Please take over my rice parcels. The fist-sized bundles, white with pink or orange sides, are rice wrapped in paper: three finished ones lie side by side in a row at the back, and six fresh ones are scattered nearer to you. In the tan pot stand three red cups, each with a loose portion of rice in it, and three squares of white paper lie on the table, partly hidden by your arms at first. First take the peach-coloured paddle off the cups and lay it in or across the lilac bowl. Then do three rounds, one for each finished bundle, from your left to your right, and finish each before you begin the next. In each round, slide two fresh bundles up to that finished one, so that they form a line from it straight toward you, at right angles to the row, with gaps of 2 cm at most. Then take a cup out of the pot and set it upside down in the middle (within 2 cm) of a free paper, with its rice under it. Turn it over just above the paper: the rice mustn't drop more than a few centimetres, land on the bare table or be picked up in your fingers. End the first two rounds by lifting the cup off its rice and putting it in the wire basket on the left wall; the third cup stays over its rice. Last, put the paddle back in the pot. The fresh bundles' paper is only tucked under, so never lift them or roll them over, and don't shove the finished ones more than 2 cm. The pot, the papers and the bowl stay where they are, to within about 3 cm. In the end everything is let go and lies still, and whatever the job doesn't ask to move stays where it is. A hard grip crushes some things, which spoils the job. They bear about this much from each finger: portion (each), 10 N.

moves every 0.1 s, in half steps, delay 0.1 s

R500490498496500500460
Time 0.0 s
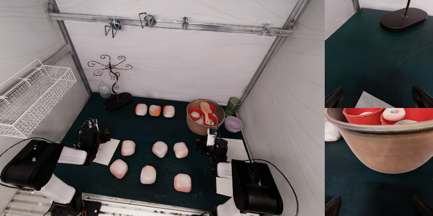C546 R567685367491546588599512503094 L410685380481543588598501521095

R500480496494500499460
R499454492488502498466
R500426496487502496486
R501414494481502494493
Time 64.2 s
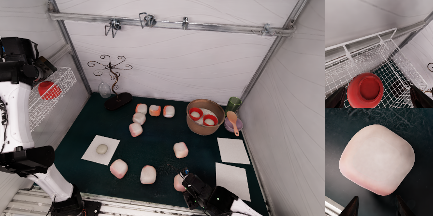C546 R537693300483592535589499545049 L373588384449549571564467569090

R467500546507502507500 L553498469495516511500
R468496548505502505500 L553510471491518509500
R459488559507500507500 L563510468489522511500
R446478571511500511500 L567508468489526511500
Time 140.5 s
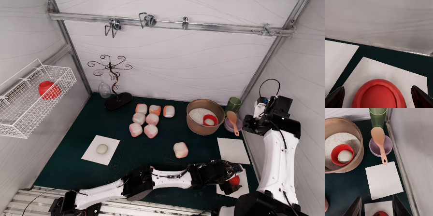C546 R603630353520576561595500469041 L598688317592537516518500402090

L497512494499500506490
L500506496500500502490
L502502498500500500490
L502500500500500498490
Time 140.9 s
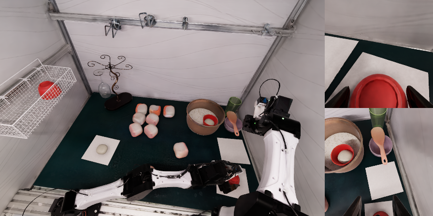C546 R603630353520576561595500469041 L597690316590539516518500402078

L502498500500500498490
L502500500500500498495
L502500500500500498495
L502500500500500498495
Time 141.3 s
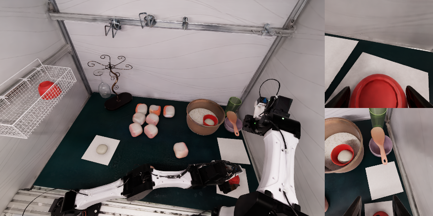C546 R603630353520576561595500469041 L597690316590539516518500402078

L502498500500500498505
L502486500
L502472500
L498444500
L492422499500500498500
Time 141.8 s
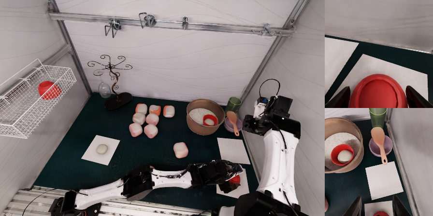C546 R603630353520576561595500469041 L598688317591538516518500402078

L490422497
L481400496
L471400495
L463408494
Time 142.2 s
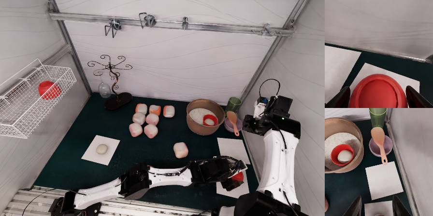C546 R603630353520576561595500469041 L596675316592536516518500402078

L471438495
L458454503499496506500
L441468509497492510500
L429470513498490512500
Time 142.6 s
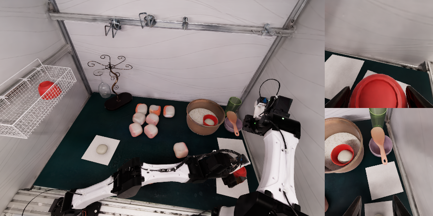C546 R603630353520576561595500469041 L591665316591537517518500402078

L423454526499486504500
L418446536500482500500
L413452545500478498500
L436464540501480496500
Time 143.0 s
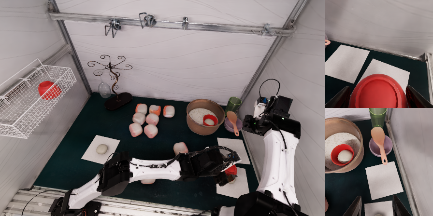C546 R603630353520576561595500468041 L578659318589541522524500403078

L438468538501480496500
L432472535500480498500
L418474538500478500500
L432468535500482498500
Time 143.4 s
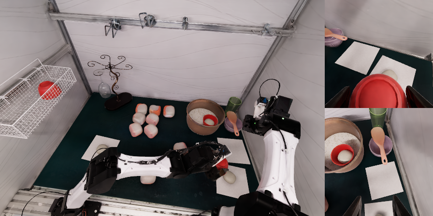C546 R603630353520576561595500468041 L568656322586542529532500405078

R494504499500500500508 L432460539501480494500
R488508499498498500508 L428464539500480496500
R484512498498496500505 L414472539500478500500
R486510498 L429478533500482500500
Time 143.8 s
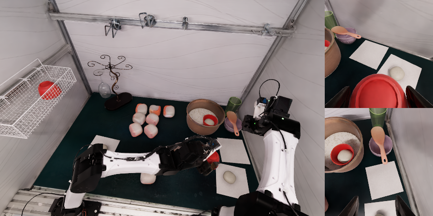C546 R603631353520577561595500469049 L558649327584540536540500408078

R469518496498492498500 L428478533500480500500
R457524495498488498500 L424484534498480502500
R447532494496486499500 L412488537499478504500
R459522497498488498500 L426492533499482504500
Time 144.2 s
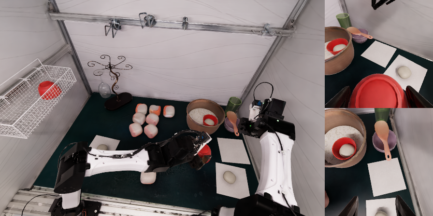C546 R597635351517579559596500473049 L548644332582538543547499412078

R455528497498486498500 L424490534499480504500
R447534496498484498500 L419494532497480506500
R431546494496480499500 L407500534497478508500
R445532497498484498500 L423504530497482508500
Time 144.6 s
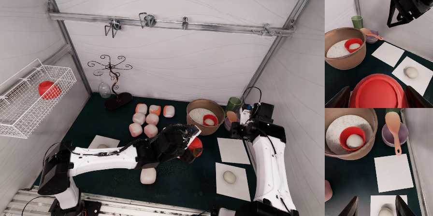C546 R588641350511581557598499481049 L537638337578537550555499416078

R447532498498484498500 L421500530497482508500
R445534499498484496500 L419502530497480508500
R435546496496482497500 L407506532495478511500
R447536496496486499500 L423508528495482511500
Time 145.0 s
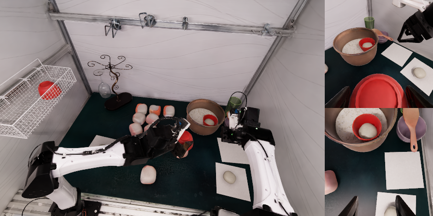C546 R578648349506584555600498492049 L527633341574537557562498421078

R449534496498488500500 L423506526495482509500
R447536496498488500500 L419508526495480511500
R437546494496484500500 L407510530493478511500
R447534496496486500500 L422512524495480511500
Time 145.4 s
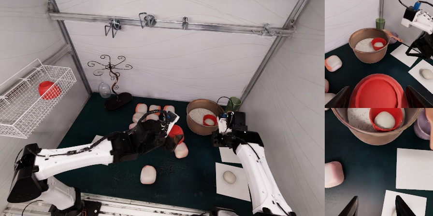C546 R569655348501586552600498502049 L516629346569537563568498427078

R447534498496488500500 L420508522495480509500
R443538497496488500500 L418510520493480511500
R433550494494486501500 L406510526493476511500
R447542494494488501500 L422512520493480511500
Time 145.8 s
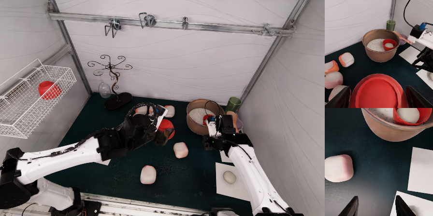C546 R559661346496587549599498511049 L505624349563536569574497433078

R449542496494490501500 L421512516493478511500
R445548499494488501500 L419514516491478511500
R435560494490486501500 L410508519491474511500
R447552494490488501500 L423508516493478509500
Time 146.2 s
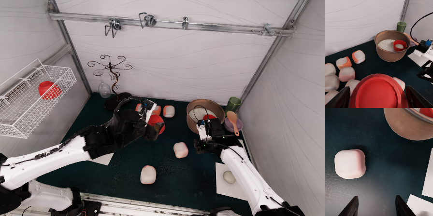C546 R550667345492589545598498521049 L494620352556537574581497441078

R455544497494492501500 L423500512495476507500
R458540499494492501500 L421494512493474507500
R451546496494490501500 L409488515493470507500
R459540495494492501500 L423488512495474505500
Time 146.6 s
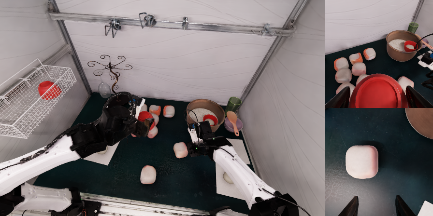C546 R542672345489590542596499527049 L483617354547538579587496450078

R471532495494496501500 L420486508495474505500
R482524498496498500500 L418486504493472505500
R482522498496498499500 L408482507493466505500
R485522496 L424488503495472505500
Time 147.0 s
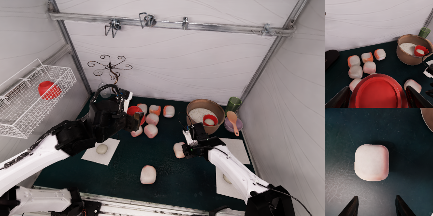C546 R539675345487590541595500530049 L472610356538538585592494461078

R491520495 L422490502493470505500
R498516496 L417490500491468505500
R500516496 L407484501491462505500
R500516496 L423492499493470505500
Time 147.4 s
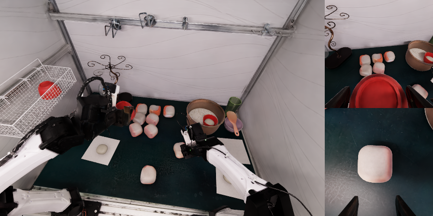C546 R538676345487590541595500531049 L461604356527538589596492475078

R500514496 L421494498493468505500
R500508496 L417494496491466505500
L407484497491462505500
L427492499491470507500
